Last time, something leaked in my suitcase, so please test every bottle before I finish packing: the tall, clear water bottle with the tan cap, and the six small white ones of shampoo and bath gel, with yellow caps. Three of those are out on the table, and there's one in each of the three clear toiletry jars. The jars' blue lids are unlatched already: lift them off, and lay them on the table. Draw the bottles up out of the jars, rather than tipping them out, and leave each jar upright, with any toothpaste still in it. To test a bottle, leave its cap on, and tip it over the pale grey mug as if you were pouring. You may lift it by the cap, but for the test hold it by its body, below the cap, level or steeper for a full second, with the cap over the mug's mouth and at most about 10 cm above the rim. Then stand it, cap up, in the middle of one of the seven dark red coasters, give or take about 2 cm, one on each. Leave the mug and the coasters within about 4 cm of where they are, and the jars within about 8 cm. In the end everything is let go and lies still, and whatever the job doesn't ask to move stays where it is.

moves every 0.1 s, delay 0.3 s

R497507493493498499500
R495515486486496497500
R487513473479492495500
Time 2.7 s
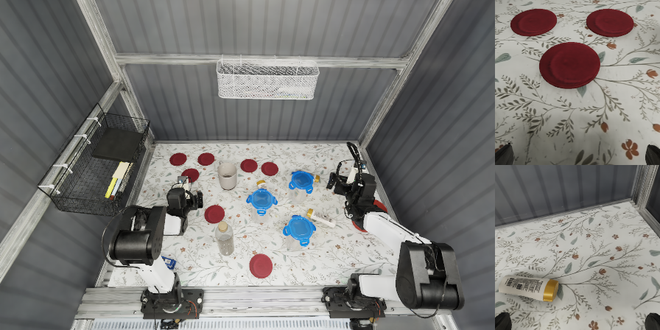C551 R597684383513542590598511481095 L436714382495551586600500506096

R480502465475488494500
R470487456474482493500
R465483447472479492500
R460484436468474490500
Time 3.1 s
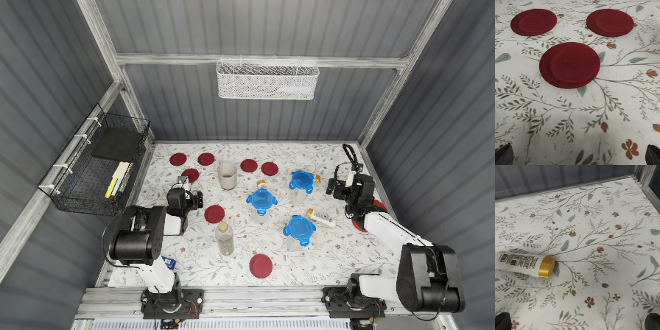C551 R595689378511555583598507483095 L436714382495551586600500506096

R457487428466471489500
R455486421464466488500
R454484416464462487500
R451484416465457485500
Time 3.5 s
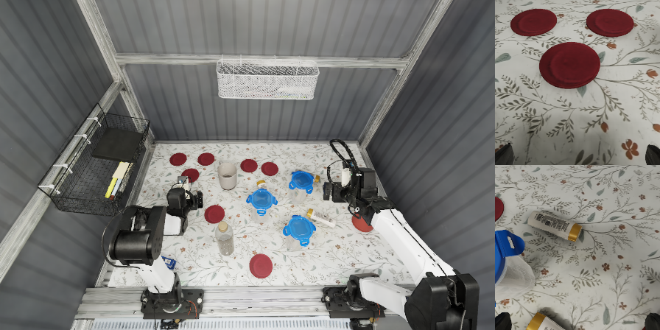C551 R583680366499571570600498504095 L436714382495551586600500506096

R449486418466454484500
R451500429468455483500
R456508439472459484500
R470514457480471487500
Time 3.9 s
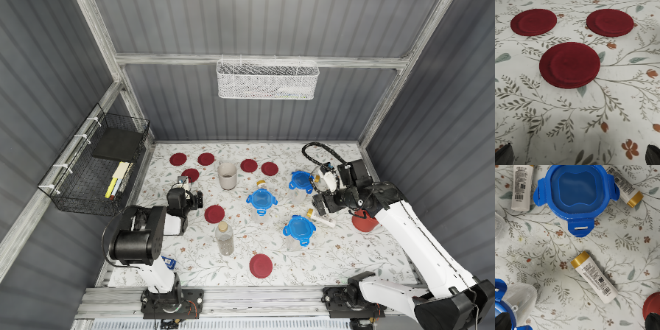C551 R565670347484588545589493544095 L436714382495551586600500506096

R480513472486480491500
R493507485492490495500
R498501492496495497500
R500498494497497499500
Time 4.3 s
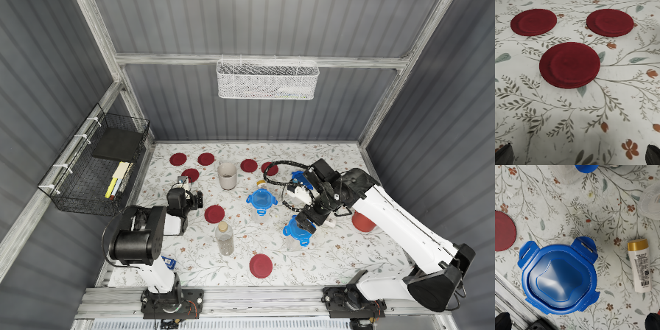C551 R549672332485598516564497577095 L436714382495551586600500506096

R500497494498497499500
R501497494498497499500
R501497494498497499500
R500498495498498499500
R500499497
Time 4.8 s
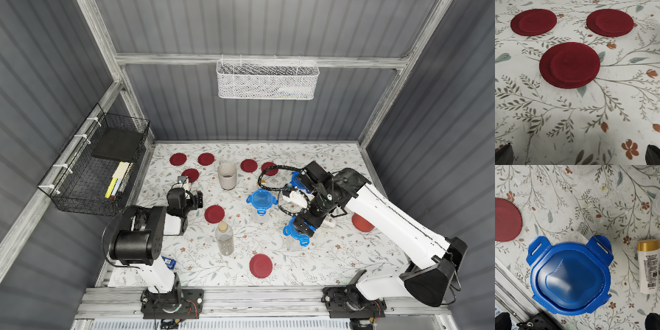C551 R547673331487598512560499580095 L436714382495551586600500506096

R500501498
hold
hold
hold
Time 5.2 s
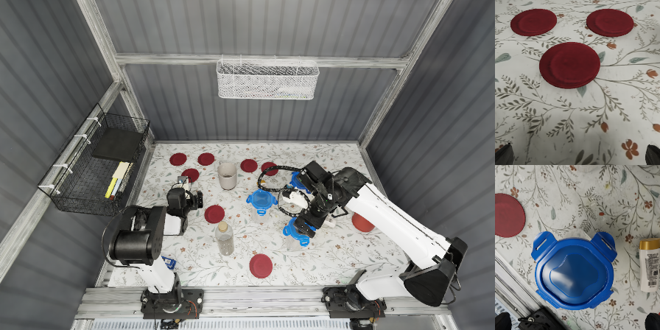C551 R547672329487599510558499581096 L436714382495551586600500506096

hold
R498504502501500501500
R495508504502500502500
R493517506503500502500
R491526506503500503500
R492530505503500502500
R493529504503500502500
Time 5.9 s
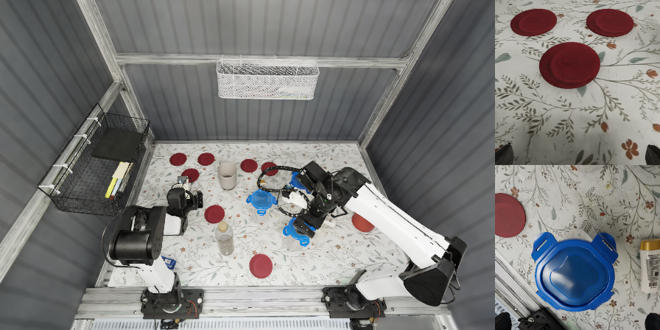C551 R547673330487599510558499582096 L436714382495551586600500506096

R494524504503501502500
R496520504503501502500
R497514503502501502500
R499511502
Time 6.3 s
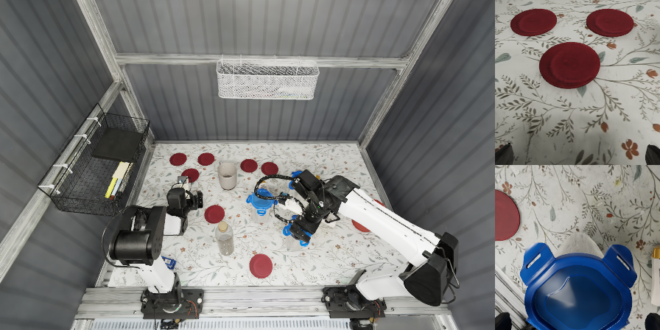C551 R546684329488599508557500582096 L436714382495551586600500506096

R499506502 L502504494494501500500
R500504501 L503509488489502500500
L510501483484504501500
R500501501 L516487482482506501500
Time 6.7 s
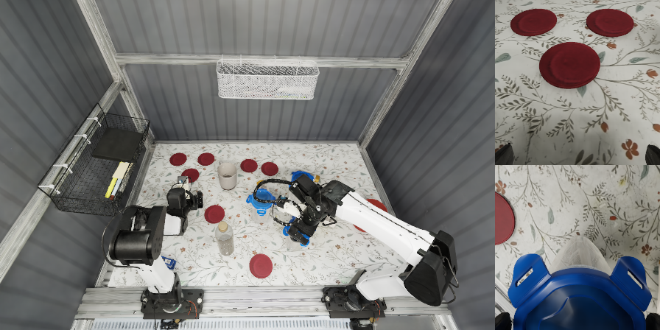C551 R545688329488599508556500583096 L436714382495552585600500506096

L527469483482511501500
R501500500 L534462480481514502500
L542462473477517503500
L548466466474520504500
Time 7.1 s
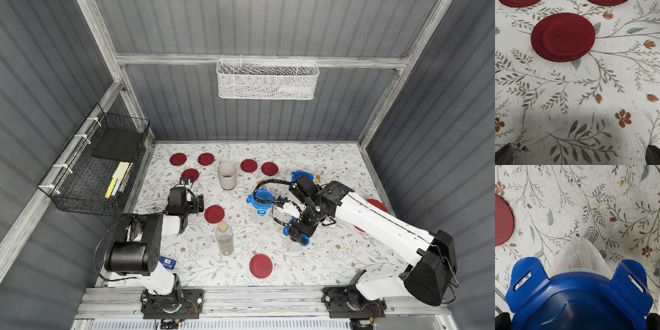C551 R545689330487599509556500583096 L438714377497564577600501503096

R500498501500501500485 L555465462472523505500
R500500501500501500485 L558463459472525506500
R500500501499501499491 L562462458473526508500
R500500501499501499494 L562463459473527509500
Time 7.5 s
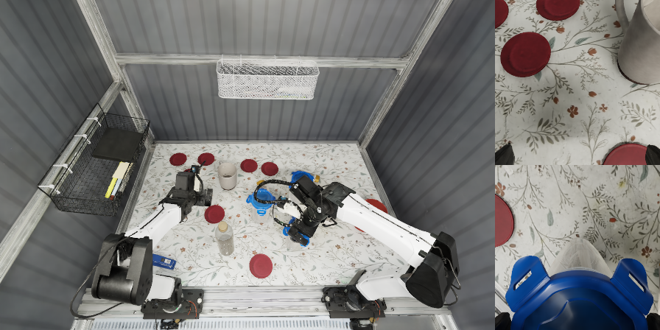C551 R545689330487599510556499583092 L453698374507574566599503485096

R502494498498501498494 L559472460473526511500
R504489496498501498494 L555476462474525512500
R512476499500506500504 L549480463476522513500
R520466502502510502500 L546481466478521512500
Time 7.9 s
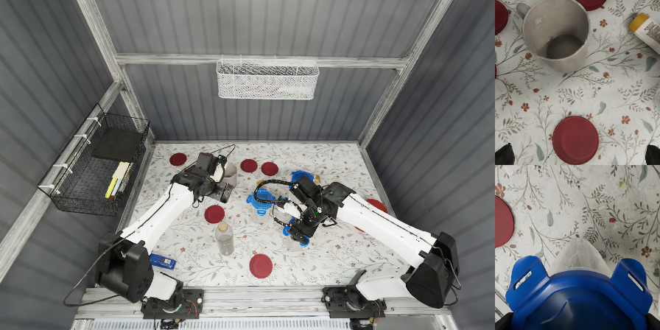C551 R545688330487599510557500582087 L476681367519586548590504457096

R541463505505520505500 L541486469481518512500
R557463507508528507500 L537490472482517512500
R571482503507536506500 L532498478485514511500
R576503498504538503500 L529503483487512509500
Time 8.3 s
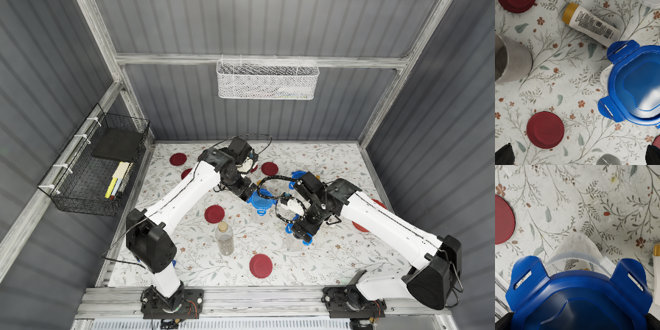C551 R549683330486598511562500578087 L496673362519594527577503436096

R569534499501536501500 L521508487490509507500
R560549505502532501500 L516509492493506505500
R543564508502524500500 L507506492495504503500
R533570511504518499500 L501502493496502502500
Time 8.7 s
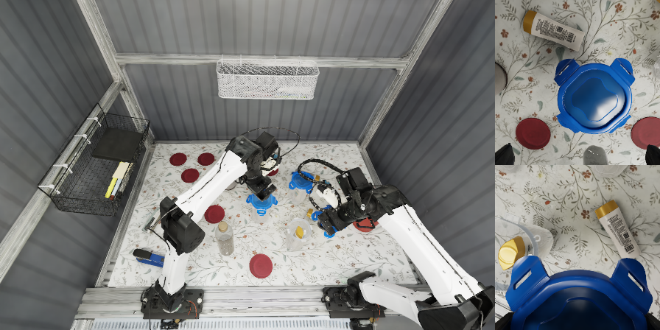C551 R572677332487596526588499547087 L510671359515598515566502425096

R519568509503509498500 L498499493497502501500
R511564507502505498500 L499498494497501501500
R506548504500501498500 L500499494
R504539500498500498500 L500499495
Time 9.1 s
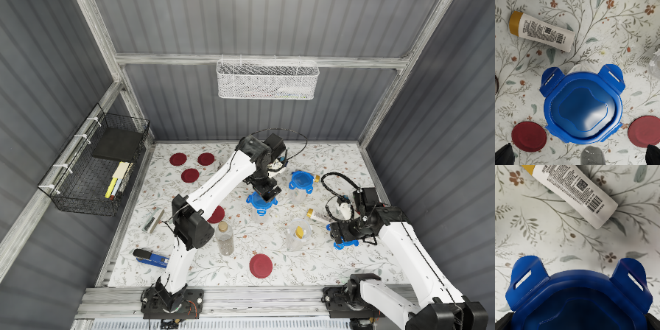C551 R587700328495597522598500520087 L513673358512599512564501423096

R504523500499500498500 L500501495
R503515499499500498500 L500502496
R503508500500500498507 L500501498
R503505500 L501500499
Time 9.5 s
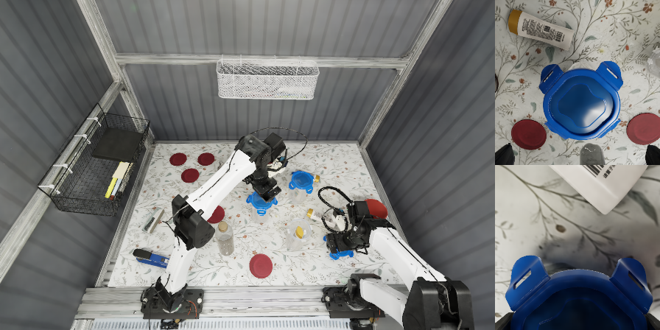C551 R588717326496599516598501517087 L513673358512599511564501423096

R503503500500499498514
R503502499499499498506
R503502499499499498506
R503502499
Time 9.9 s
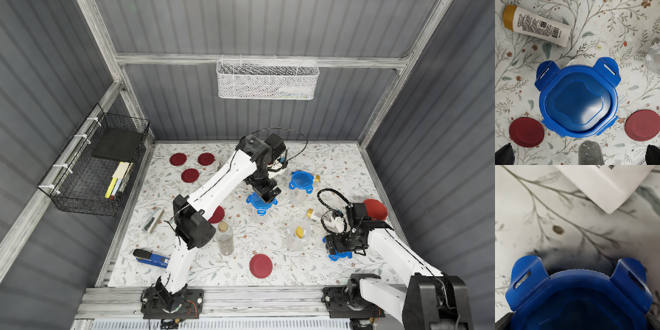C551 R588719326496599517598501517088 L513673357511599509564500423096

R503498496498500498500
R503495492497500499500
R502486493497499499500
R501478495
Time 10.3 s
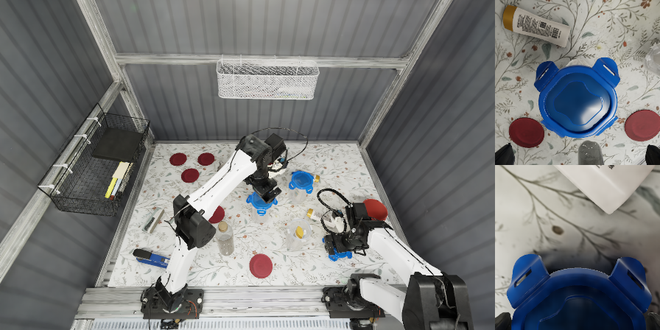C551 R588720326496599516598501517094 L513673357512599509563500423096

R501474503501499500500
R501476507503499500500
R500485504
R500490501
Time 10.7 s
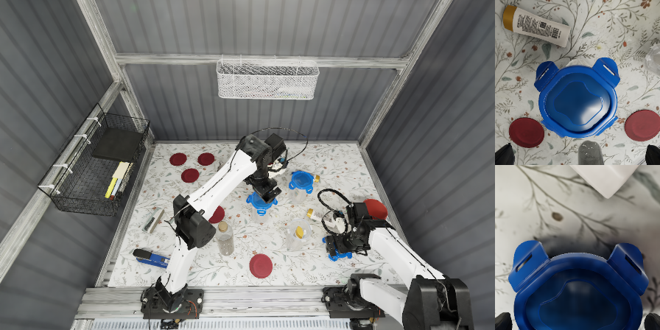C551 R588717324497599514599501517095 L513673357512599509563500423096

R500493500
R501493501
R500493502
R500492503
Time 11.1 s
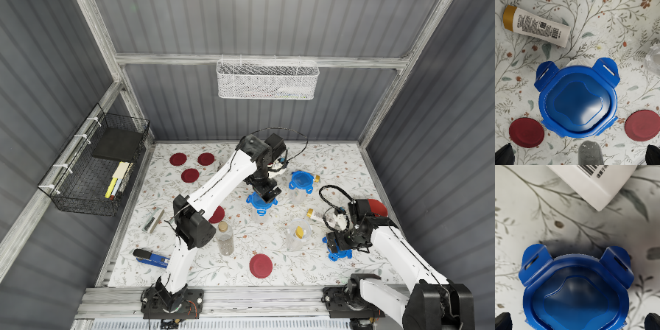C551 R589714325497599515599500517095 L513673357512599509563500423096

R501493503
R500496502
hold
hold
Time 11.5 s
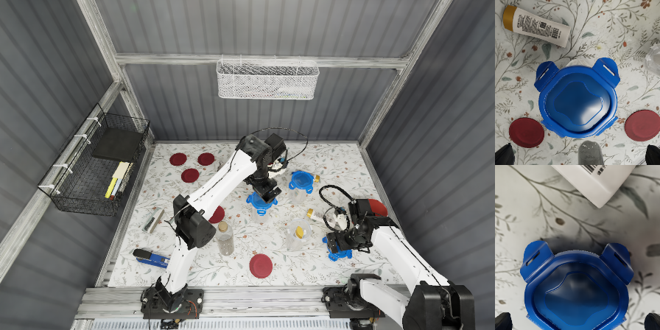C551 R589713325497599516598500518095 L513673357512599509563500423096

hold
hold
hold
L504504504502499498500
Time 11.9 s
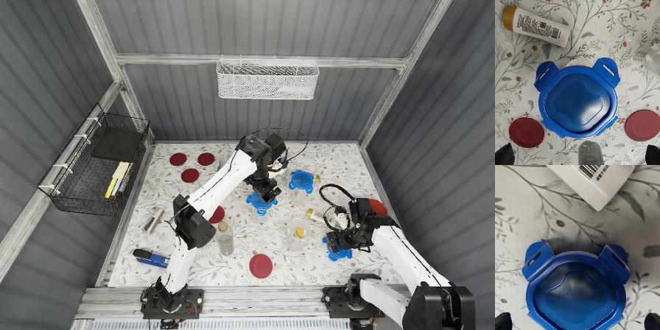C551 R589712325497599516598500518095 L513673357512599509563500423096

L507507508503497497500
L510517511504496497500
L510522511504495496500
L508526508503495498500
L505523505503496498500
L503514503503497497500
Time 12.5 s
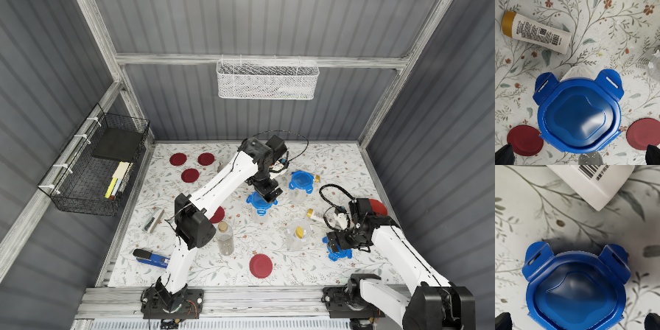C551 R589712325497599516598500518095 L515678359512599510564500423096

L500511501503497498500
L498503500503498498500
L497497499503498498500
L497491499503498498500
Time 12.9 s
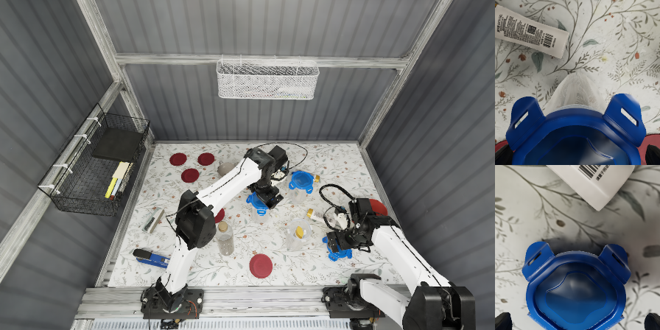C551 R589712325497599516598500518095 L516690360510599507566499425096

L497488498503498498500
L496486498503498498500
L496486498503498498500
L496486497502498498500
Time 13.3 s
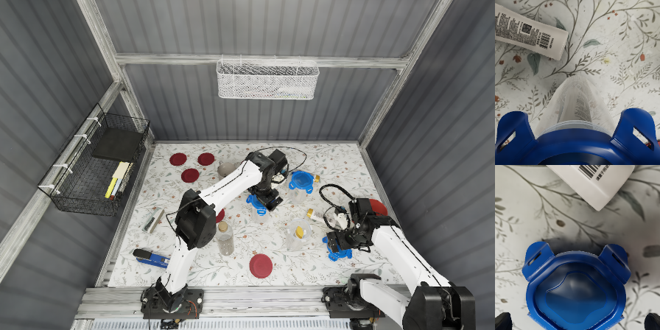C551 R589712325497599516598500518095 L517693360510599507566499425096

L496486497502498499500
R501494501499506499500 L496488498
R501489503498511499500 L496494498
R497472515498516498500 L497499498500499501485
R491460525498519497500 L497502498499500501485
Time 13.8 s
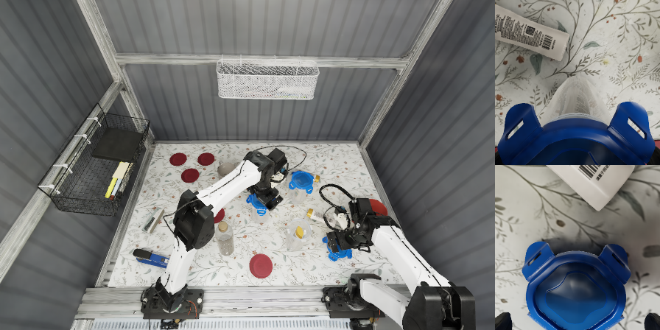C551 R589712325497599516598500518095 L517691360512599509567499425096

R481450536499518497500 L498503499499500501491
R476447539499519496500 L498502499499500501495
R472448539500519496500 L495497495498501502495
R470451539500519496500 L492491492496501504495
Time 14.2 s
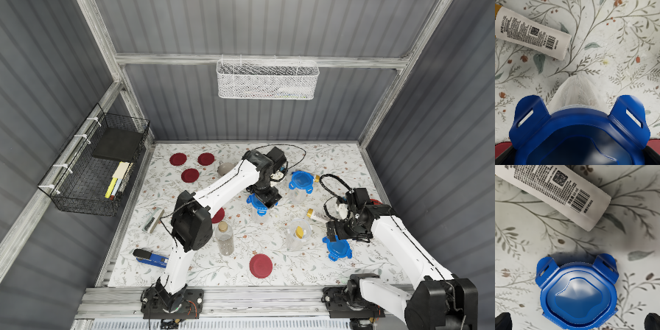C551 R586702333501598518600498507095 L516689360512599510567499426086

R470457538501520497500 L488476494498504503505
R470461538501520497500 L484462498500506502500
R470468539502521497500 L473458506505506499500
R469472541503521497500 L460460510508506498500
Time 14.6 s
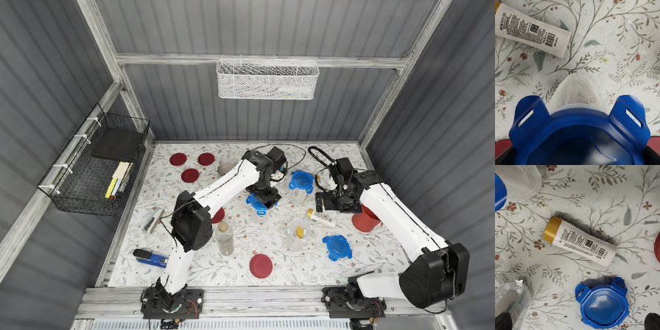C551 R575683350504597523600497494095 L515688358511599509567499426086

R471485540504520498500 L437474512509501498500
R473495539505520499500 L425486512510497497500
R482506528503515498500 L420503505509493498500
R487511520501510498500 L423513503508491497500
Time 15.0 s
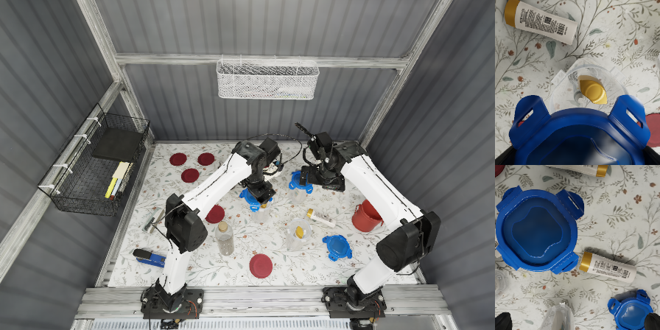C551 R562671366507596528598499478095 L507677358512599511564501423086

R495510510500507497500 L429523495507489497500
R499506506500504497500 L432528489507487497500
R500503503500503498500 L439536482507484497500
R500503502500502498500 L445539479508482496500
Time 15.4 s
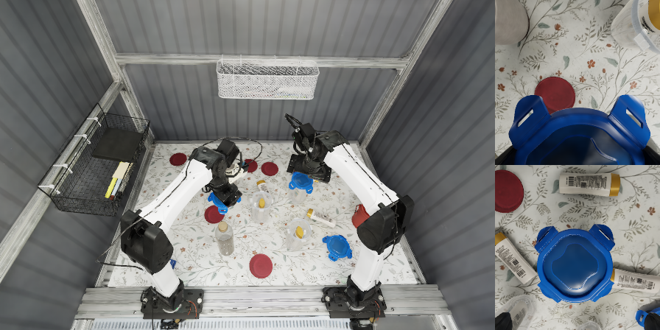C551 R555671376510595530594500467095 L478679355509598515573504432086

R500504502500502498500 L455547481508480495500
R501504502500502497500 L461553483508479495500
R500504502 L474556489506481495500
R500503501 L483556493505484495500
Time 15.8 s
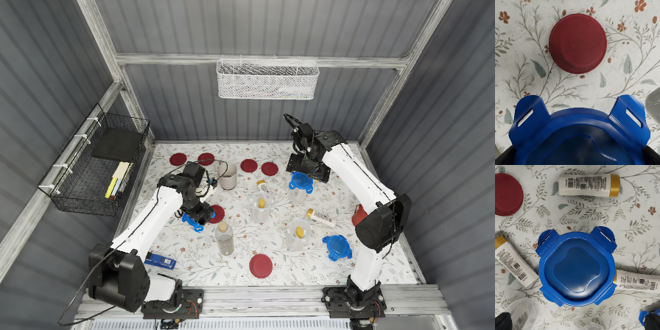C551 R554671376511595530594501465095 L454693343506598517585504448086

L494545499503490496500
L499536501502494496500
L502521506502497497500
L502515505500498497500
